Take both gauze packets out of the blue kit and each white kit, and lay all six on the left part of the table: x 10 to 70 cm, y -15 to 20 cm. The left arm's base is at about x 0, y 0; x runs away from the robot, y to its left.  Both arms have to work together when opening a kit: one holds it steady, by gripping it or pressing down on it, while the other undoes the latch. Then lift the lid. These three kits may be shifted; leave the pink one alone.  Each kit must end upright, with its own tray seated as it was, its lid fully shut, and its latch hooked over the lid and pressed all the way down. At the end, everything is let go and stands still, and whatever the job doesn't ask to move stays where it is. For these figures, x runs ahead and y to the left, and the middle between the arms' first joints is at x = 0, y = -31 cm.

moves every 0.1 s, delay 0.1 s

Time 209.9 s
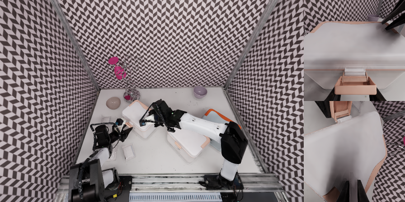C551 R489671361442566547476430568010 L459684351565530570574498432042

R505516495495500495500 L498502497478500519490
R505516495495500495500 L497505495477499520490
R505515495495500495500 L496505494477499520490
R505515495495500495500 L495505493477499520490
R505515495495500495500 L495505493478499520490
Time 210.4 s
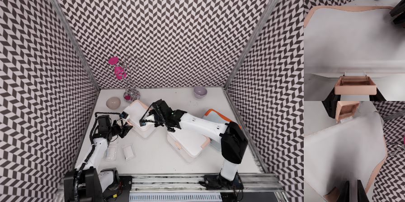C551 R489671361442566547476430568010 L460683352556559558574497432042

R504515495495500495500 L495504492477499521490
R504515495495500495500 L494504492477499521490
R504515495495500495500 L494504491477499521490
R504515495495500495500 L494504492478499521490
R504515495495500495500 L494504492478500521490
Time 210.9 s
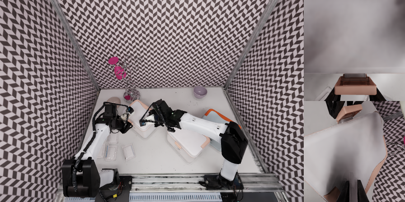C551 R489671361442566547476430568010 L459682352539583540574497433042

R504515495495500495500 L494504492478500521490
R505515495495500495500 L495504492478500520490
R505515495495500495500 L495505493480500519490
R504515495495500495500 L495506493481500518490
R504515495495500495500 L496508494485500514490
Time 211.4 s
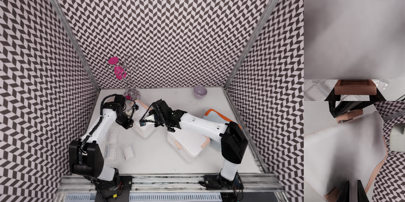C551 R489671361442566547476430568010 L459681352519597517575496434042

R504515495495500495500 L498510495488500511490
R504515495495500495500 L500513497494500506490
R504515495495500495500 L501516498497500503490
R505515495495500495500 L501516498
R504515495495500495500 L502518500502501498490
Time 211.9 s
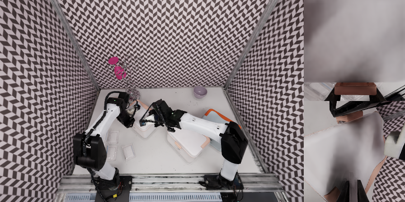C551 R489671361442566547476431568010 L459681351512599509575497434042

R504515495496500495500 L505518503507501494490
R504515495496500496500 L508512508513501488490
R504515495495500496500 L508502508517501485490
R504515495496500496500 L508500507518502483490
R504516495496500495500 L508499507519502483490
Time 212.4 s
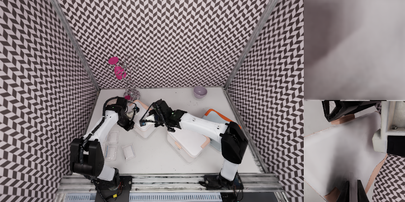C551 R490671361442566547476431568010 L459687351521596520576497435042

R504516495496500495500 L508498507520502482490
R504515495496500496500 L508497507520502482490
R504516495496500496500 L506496506514502487490
R504516495496500495500 L505495505508502492490
R504515495496500495500 L505495504504502496490
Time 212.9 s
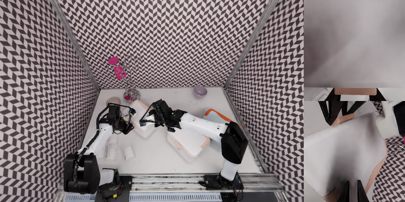C551 R490671361442566547476431568010 L460688352537584540575498434042

R504515496496500495500 L505495504503502497490
R504515495496500495500 L505496504503502497490
R504515495496500495500 L505496504503502497490
R504515495496500495500 L505496504503502497490
R504515495496500495500 L504496504503502497490
R504515495496500495500 L502498502502501498526
R504515495496500495500 L500500500500500500526
R504501499496500496500 L500500500500500500524
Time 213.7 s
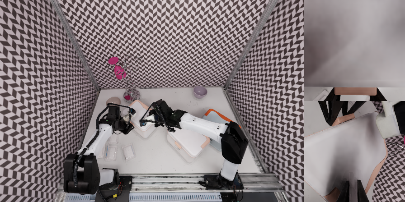C551 R490671361442566547476431568010 L461688353538583541575498434055

R504486503496500495500 L500500498
R503472507496500496500 L500501497
R500473509 L500501497
R506459518502501503500 L493487489502501497500
R517448527505502505500 L486474480506501493500
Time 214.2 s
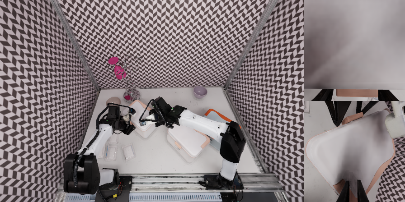C551 R492670358448576539468440574010 L461687353538582542575499434067

R526445533506502506500 L482466475508501491500
R528446533508501508500 L487465475509503491500
R526451526508500508500 L495474477506506491500
R519450520510499508500 L499484478502506492500
R507450515511498509500 L499486479502506493500
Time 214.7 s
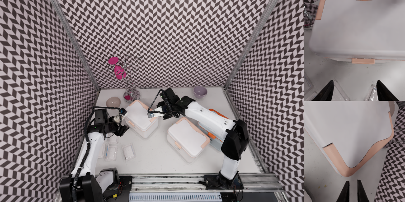C551 R505666366452580537469446578010 L453676348543573553577501437067

R498451513512498510500 L500485481502506494500
R493454513513499511500 L500484483503505494500
R492455514513500511500 L502485485502505495500
R492455515513500511500 L502485488503504495500
R492456515513501510500 L503485489503504496500
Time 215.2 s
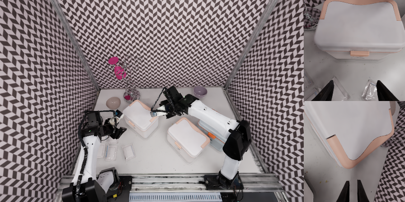C551 R507664366452580535467446578010 L450672344548569554576498435067

R492459515512501510500 L502484491504504496500
R493467514510501508500 L501483491504504496500
R495481511507501505500 L501483492503503496500
R497494507503500502500 L503484494503503497500
R498502503 L504485495503503498500
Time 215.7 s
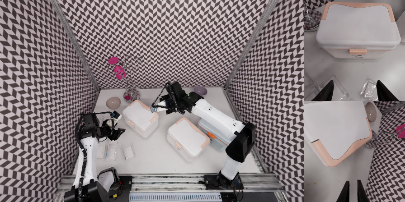C551 R506653369445571543473436572010 L449670342551566555576497435067

R499504502 L504487496503503499500
R499505501 L504488496502503499500
R500505501 L503488497502502499500
R499505501 L503488497502502499500
R500505501 L502490498
